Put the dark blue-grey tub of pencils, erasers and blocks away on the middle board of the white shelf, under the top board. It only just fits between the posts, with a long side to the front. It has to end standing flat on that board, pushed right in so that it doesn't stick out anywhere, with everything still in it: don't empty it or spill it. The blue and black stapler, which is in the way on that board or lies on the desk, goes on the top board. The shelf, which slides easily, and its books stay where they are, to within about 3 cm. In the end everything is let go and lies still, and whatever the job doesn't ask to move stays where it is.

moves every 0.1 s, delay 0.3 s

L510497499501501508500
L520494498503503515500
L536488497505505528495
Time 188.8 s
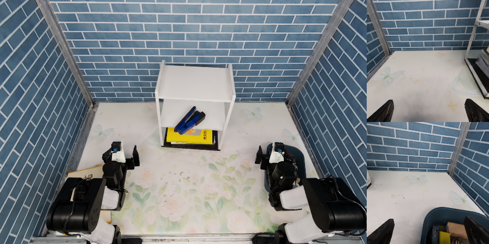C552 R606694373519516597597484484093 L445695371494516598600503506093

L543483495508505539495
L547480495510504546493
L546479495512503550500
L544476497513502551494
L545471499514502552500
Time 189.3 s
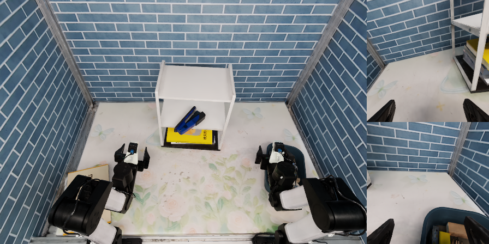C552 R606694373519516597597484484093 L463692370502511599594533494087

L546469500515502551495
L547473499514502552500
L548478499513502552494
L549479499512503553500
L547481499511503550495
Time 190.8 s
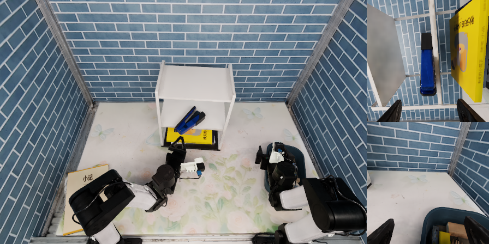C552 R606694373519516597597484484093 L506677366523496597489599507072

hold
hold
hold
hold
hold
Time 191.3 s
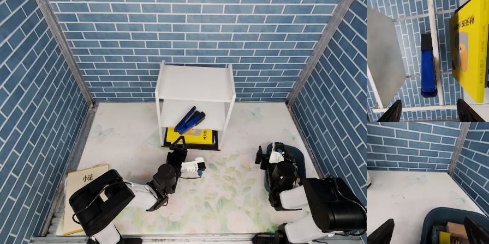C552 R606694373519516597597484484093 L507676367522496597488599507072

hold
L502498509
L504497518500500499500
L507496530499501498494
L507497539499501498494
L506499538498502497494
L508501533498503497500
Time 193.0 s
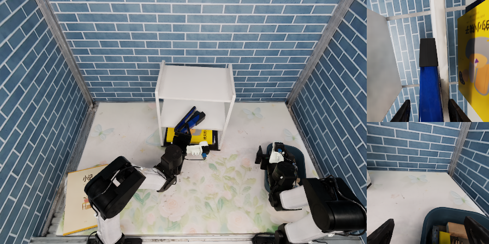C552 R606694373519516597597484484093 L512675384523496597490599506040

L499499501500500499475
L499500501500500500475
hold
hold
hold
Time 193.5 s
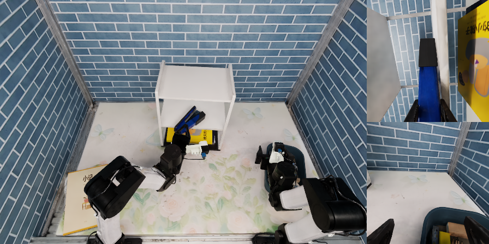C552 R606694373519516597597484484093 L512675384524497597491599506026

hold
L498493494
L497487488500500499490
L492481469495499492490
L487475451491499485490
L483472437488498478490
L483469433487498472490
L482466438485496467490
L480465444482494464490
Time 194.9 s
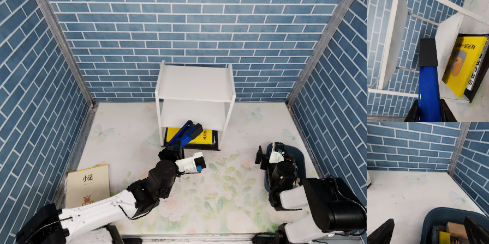C552 R606694373519516597597484484093 L506658352527516595536590474026

L499446499475496459490
L501447502475497459490
L504447502475498459490
L506451499477499462490
L506452498480499464490
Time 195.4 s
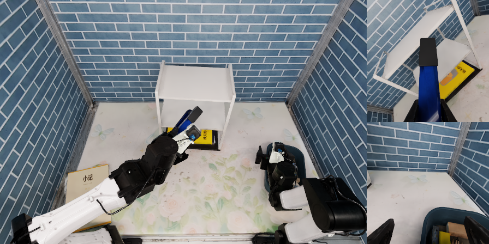C552 R606694373519516597597484484093 L506636353531530590574552457026

L504463496485500471490
L503471495489500478490
L502480494495500485490
L501482495499500490490
L500481496503500492490
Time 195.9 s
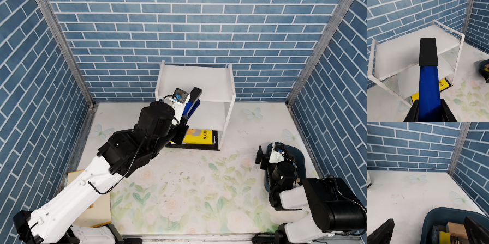C552 R606694373519516597597484484093 L508622355540540582588509453026

L499478497505500493490
L499475498506500493490
L499475499507500493490
L498475499507499493490
L498479499506499494490
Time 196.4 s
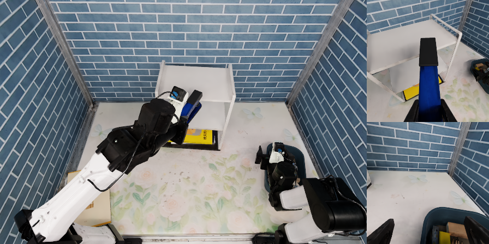C552 R606694373519516597597484484093 L509624354542544579588503452026

L498481498505499495490
L498485498504499496490
L499491499503500498490
L500498500
L501503501
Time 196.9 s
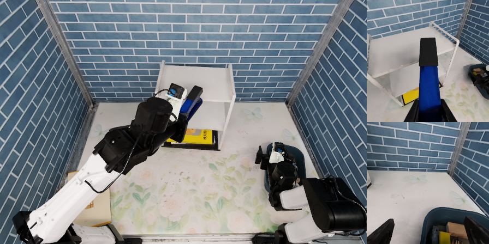C552 R606694373519516597597484484093 L509619354544539581588501452026

L501505501
L501506501
L501506501
L501505501
L501505501
L501505501
L501505501
L501505500
L502506510
L504506520
L508507540
L512503554
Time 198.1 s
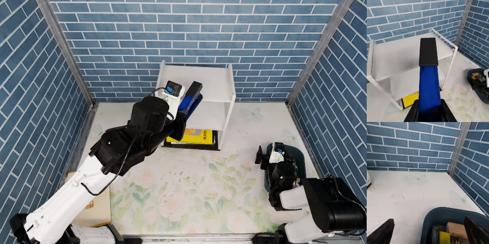C552 R606694373519516597597484484093 L508617354545536582588500452026

L515496562502502498490
L516490562504503496490
L517486561505504495490
L517485561505504495490
L516487559505504496490
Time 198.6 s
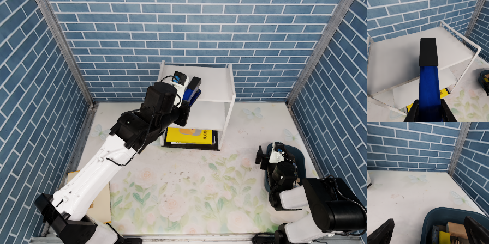C552 R606694373519516597597484484093 L510624373539542582590502456026

L515490556504504497490
L511500539503504497490
L507510524502504498490
L504514507501504499490
L504510503502504498490
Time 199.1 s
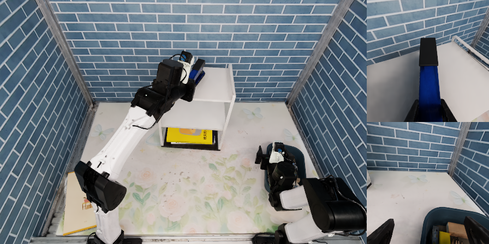C552 R606694373519516597597484484093 L515624400540539583590501456026

L502506499501503498490
L500504495499503499490
L500504495498503500537
L500504495497503500537
L500505495497503500531
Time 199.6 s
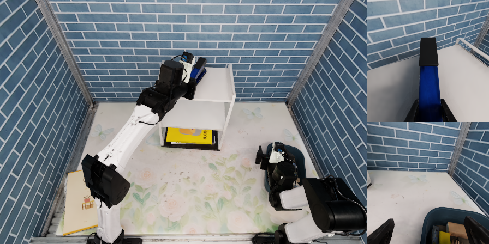C552 R606694373519516597597484484093 L517628405541535584589502455026

L499509494495503501500
L498509495495502501500
L497510495495501502500
L498510496496500502500
L499510497496500502500
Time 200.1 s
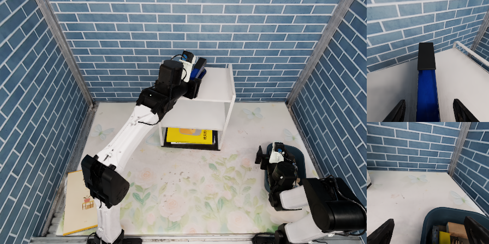C552 R606694373519516597597484484093 L517627405544533583588501453062

L499508499
L500505500
L500502501
hold
hold
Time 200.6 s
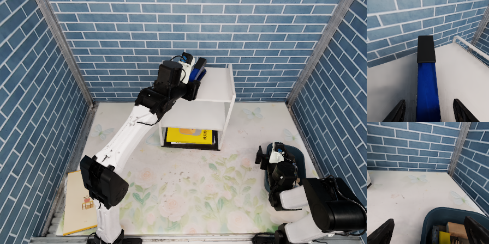C552 R606694373519516597597484484093 L517629403544537582588500453062

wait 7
R499500497494501501494 L496496492
R498501493489503503494 L490492483
R496500488480506505487 L480485464
R495503486473508507490 L471475447
R494516481465509507484 L463472437503500498500
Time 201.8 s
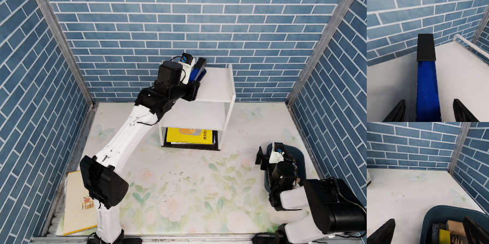C552 R607695372519519596597484484089 L516629403544538581588500453062

R497530474458510507489 L460474436503501498500
R498538468454511507485 L455498444503502498500
R499534465455511507490 L453518454503504498500
R498526464459511506486 L453538464504507498500
R498523464460510506490 L456538470507510496500
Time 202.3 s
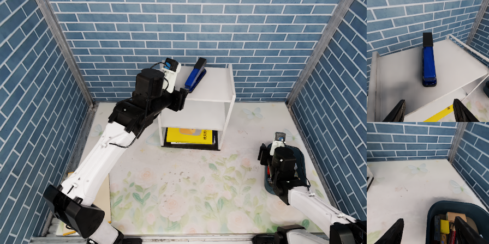C552 R603689371523543587597488481065 L503620382544534583588500453062

R499521467467509504492 L460532471511512494500
R499515471475507503500 L463527470514514493500
R499511477484504502500 L466524468516516494500
R498507484490502501500 L467523467516517494500
R497503491494501500500 L473521469515517495500
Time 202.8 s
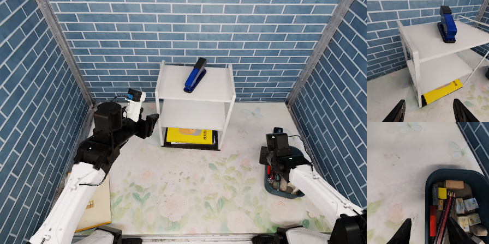C552 R603694362527578556596485475046 L476638366547530583588496452062

R497500495497500500500 L479520470514517496500
R496498498 L491512476512517498500
R497497499 L499507480510515500500
R498497500 L507500486508513501500
R499498500 L508501490506509501500
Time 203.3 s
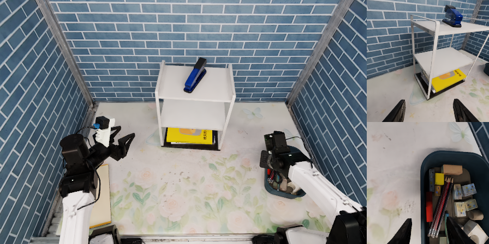C552 R603697358527583549595484475046 L459649357553517583585494447062

L508502493503507501500
L506504495502504501500
L504504497501503501500
L503505497
L502505498
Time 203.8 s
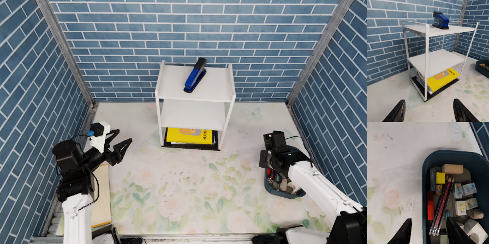C552 R602696358527583549595484475046 L459649354561510578579497439062

L502504499
hold
hold
hold
R501508503
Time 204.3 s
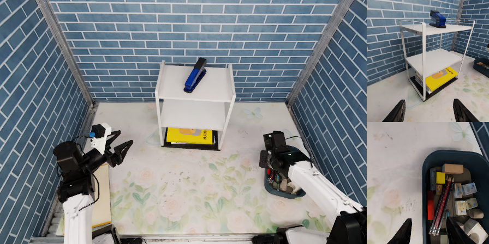C552 R602696358527583548595484475046 L459650353563510577578498437062

R502516505
R503528508500500500491
R505538508500500500491
R506539508500500500492
R505533510
R503522511503499501491
R502515509504498501492
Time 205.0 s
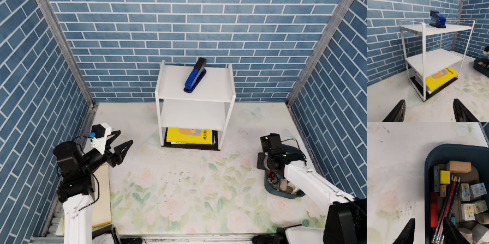C552 R602706359528584546595482475036 L459650353563510577578499437062

R501509506503498501500
R501507502
R501506500
R501507498
R501508497499499501474
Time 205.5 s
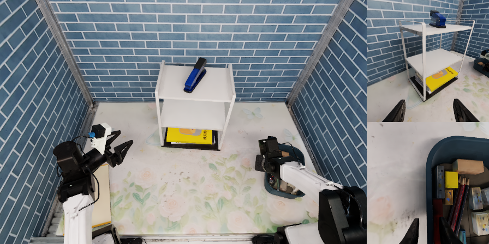C552 R603711363528583549595483475027 L459650353563510577578499437062

R501508497499499501474
R501507497498499501491
R500507496498499501494
R500506496498499501494
R500506496498499501494
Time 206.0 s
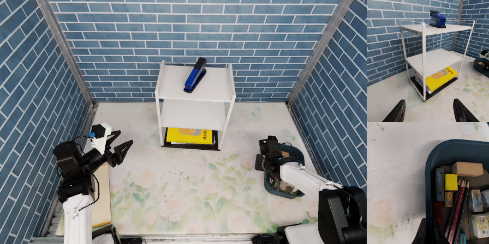C552 R603711363528582550595483474007 L459650353563510577578499437062

R500506495497499501494
R500506495497499500494
R499506494497500500494
R499506494497500500494
R499506494497500500494
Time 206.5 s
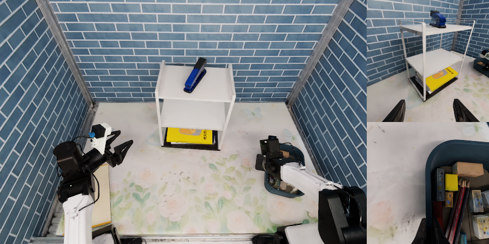C552 R604711364527582551595484475007 L459650353563510577578499437062

R499506494497500500494
R499506494497500500494
R499506494497500500494
R500506494497500500494
R499506494497500500494
R499506494497500500494
R499506494497500500494
R500506494497500500494
R499495494496500500494
R499484494496500500494
R492472488497496500494
R484460483497491500494
R477456478500487499494
R470454480503483498494
R472455488507483497494
R474455490510483496494
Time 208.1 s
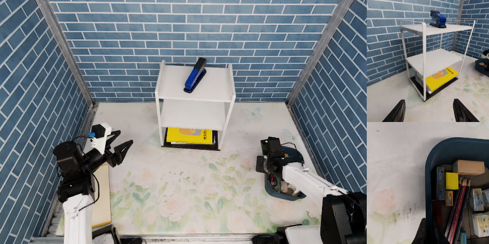C552 R600709356521587545597486482007 L459650353563510577578499437062

R475455490511483496494
R477457491511485496494
R475458490511484496494
R474458489511484496494
R476457491511485497494
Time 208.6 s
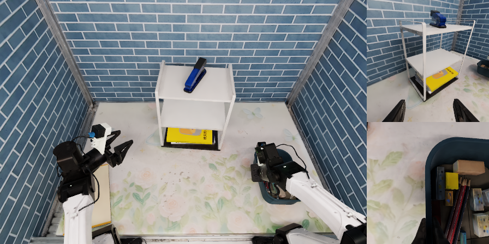C552 R588702347508588546599489505007 L459650353563510577578499437062

R474453493513485499494
R472450495514484499494
R475451499514486500494
R472449501514485501494
R470449501514484502494
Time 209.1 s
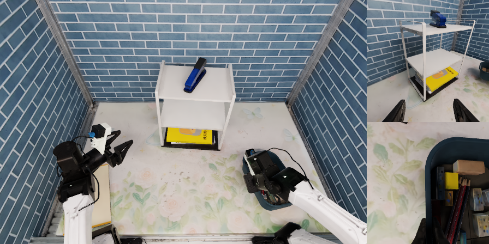C552 R576699337498590544595488528007 L459650353563510577578499437062

R474452503514486502494
R470452504514484503494
R466451505514483503494
R472454507513486503494
R466452510513484504494
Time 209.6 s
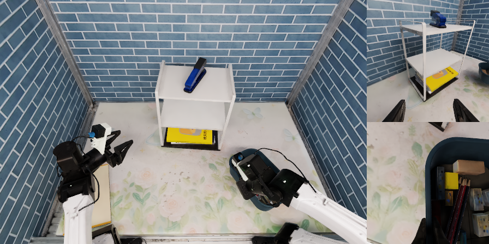C552 R564692331486589543586489551007 L459650353563510577578499437062

R463451512513481505494
R456448513513477505494
R451445515513474507494
R449443519514473507494
R449443522514473508494
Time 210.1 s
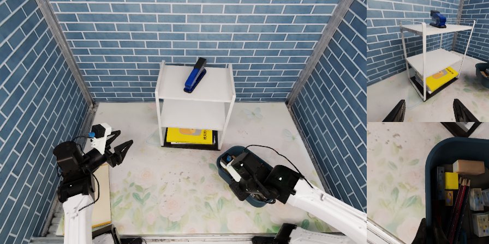C552 R553687329477590537571490569007 L459650353563510577578499437062

R462450519514480507494
R462450520513479508494
R462448522513478508494
R466450522513482509494
R462447524514481510494
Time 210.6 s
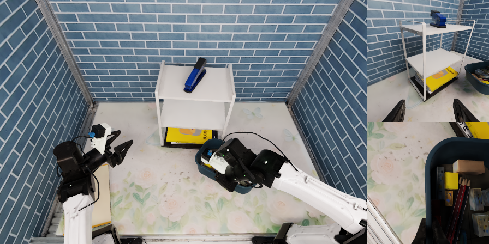C552 R539680331467590528551492586007 L459650353563510577578499437062

R464447523514481510494
R465448523514483510494
R467450521514483511494
R472452517513485511494
R475453516512487510494
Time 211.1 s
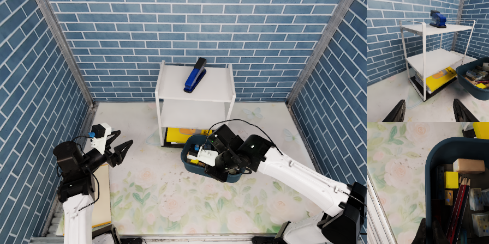C552 R528676335460590517530495595007 L459650353563510577578499437062

R477454516513489510494
R479455514513490510494
R482456513513492510494
R483456513513493510494
R483456514512493511494
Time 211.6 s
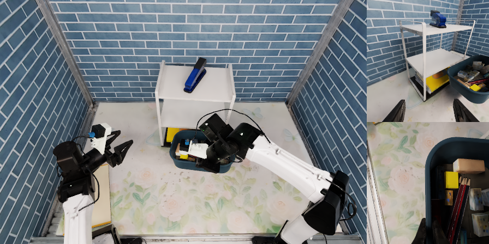C552 R520672339457590510514496599007 L459650353563510577578499437062

R482456514512493511494
R482457514512493511494
R485458511513495511494
R487459509513496511494
R489460509512497511494
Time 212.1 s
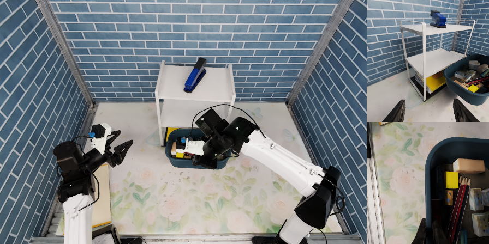C552 R518671340456590506508497600007 L459650353563510577578499437062

R489460509512498511494
R489459510512498511494
R488459510513498512494
R489462510512498511494
R491470507510499509494
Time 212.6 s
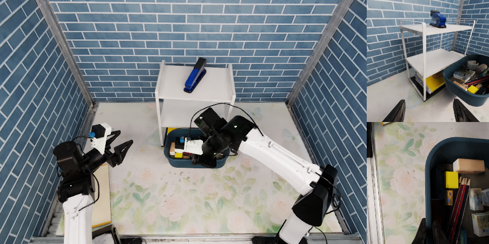C552 R517670340456590505506497600007 L459650353563510577578499437062

R495476504508500507494
R497482502506500505494
R499487502504500504494
R499493503502500502494
R499498503
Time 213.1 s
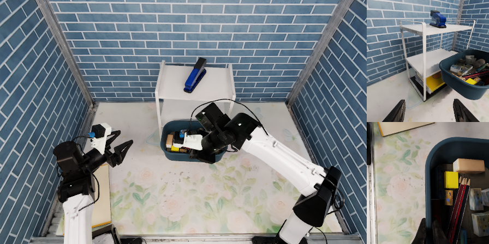C552 R515664342450586511505490599007 L459650353563510577578499437062

R499501501
R499502501
R499503501
R499502501
R499502500
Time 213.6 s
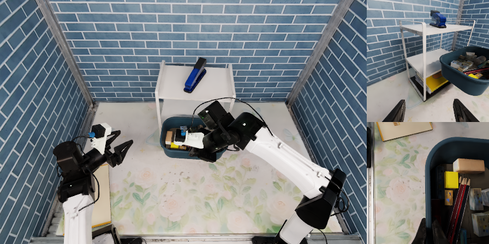C552 R514660343447584514505487599007 L459650353563510577578499437062

R499502501
R499502501
R499502501
R499502500
R499503500
R499503500
R498503509500501499494
R497502517
R497504531
R500508540
R504511534499500498494
R506514532498499497494
R506513527497498497494
R503510528497497499494
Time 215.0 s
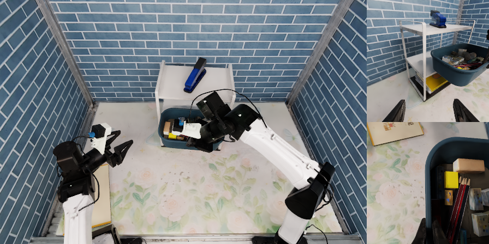C552 R512659354446582517507484598007 L459650353563510577578499437062

R502509516497497499494
R504512511496498498494
R504513506495498498494
R503513508495498499494
R501513507495497499494
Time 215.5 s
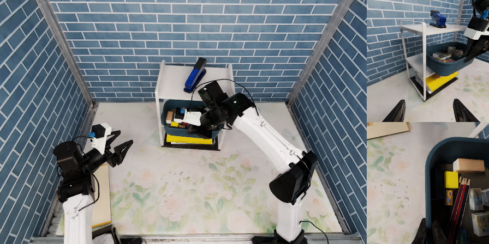C552 R514662369447582519508482598007 L459650353563510577578499437062

R503512506495498499494
R503510503496499499494
R503510499496499499494
R502511497496498499494
R502514498496498499494
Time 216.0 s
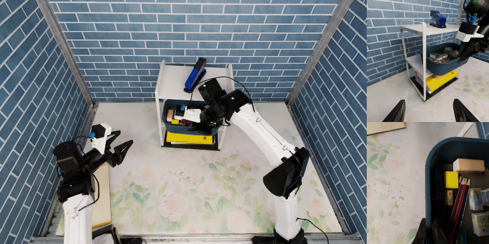C552 R514664374447583518507483598007 L459650353563510577578499437062

R502516499495499500494
R501516498495499500494
R500515497495499499494
R500512496496499499494
R499511496496499500494
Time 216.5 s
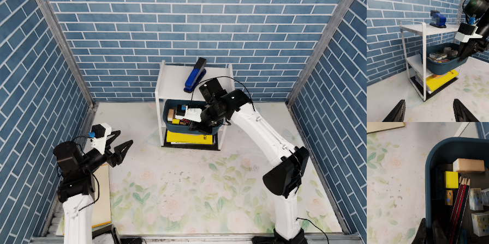C552 R514665375447583518507483598007 L459650353563510577578499437062

R499511496496499500494
R499511496496499500494
R500509496496499500494
R500508496496499500494
R501507496496499499494
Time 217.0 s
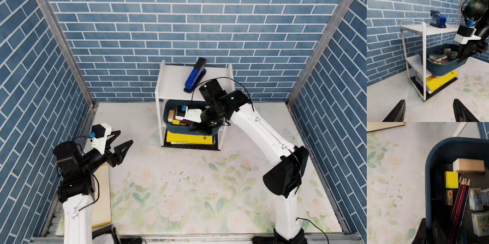C552 R514667375447583517506483598007 L459650353563510577578499437062

R501507496496500499494
R501507496496500499494
R501507496496500499494
R501507496497500499494
R501507496497500499494
R501507496497500498494
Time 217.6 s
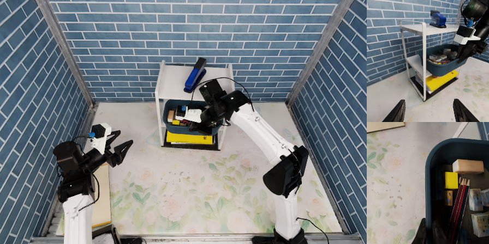C552 R514667375446582517506484598007 L459650353563510577578499437062

R502507496497500497494
R503507497497501497494
R504506497497501497494
R504504497497501497514
R504502497497501497500
R503502497497501497522
R503503498498501498511
